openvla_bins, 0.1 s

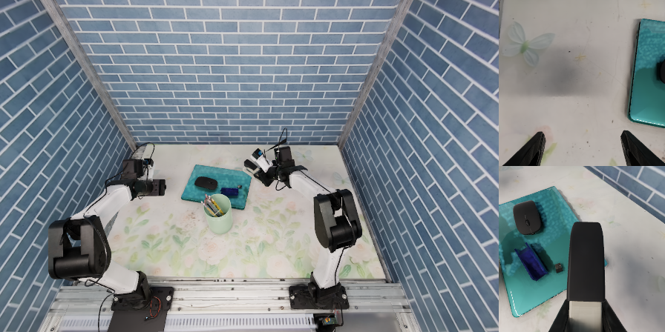R 39 32 950, -58 3 81, 63 -61 48, 26. L -404 92 926, -1 9 100, 100 -1 1, 74. Camera 886, 1 -64 -77

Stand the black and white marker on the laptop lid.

111 122 134 127 118 117 0 128 128 128 128 128 128 204
